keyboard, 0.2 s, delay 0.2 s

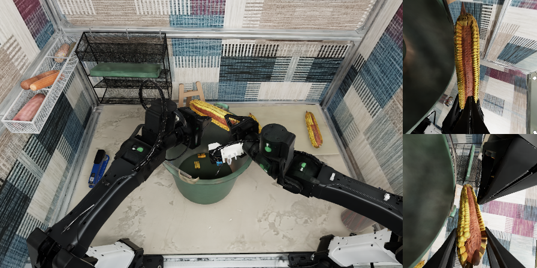R 89 535 460, -51 16 85, -18 -98 8, 47. L 22 526 467, 68 30 67, 6 -93 36, 0. Camera 885, 1 79 62, 100 -1 0

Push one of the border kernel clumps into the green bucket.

R> x44
